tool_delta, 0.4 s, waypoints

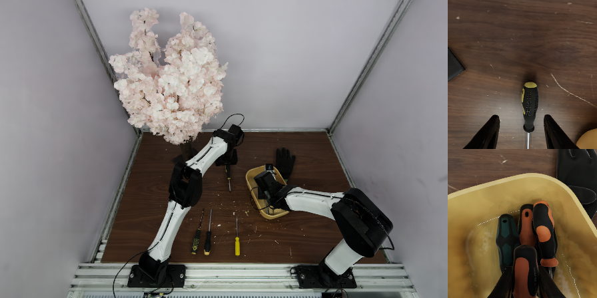R 201 826 460, 8 75 65, 100 -7 -5, 24. L 10 812 585, -1 97 23, 100 -1 9, 49. Camera 881, 0 77 64, 100 0 0

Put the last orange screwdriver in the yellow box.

R516495492504508506487 L499503509502501500501
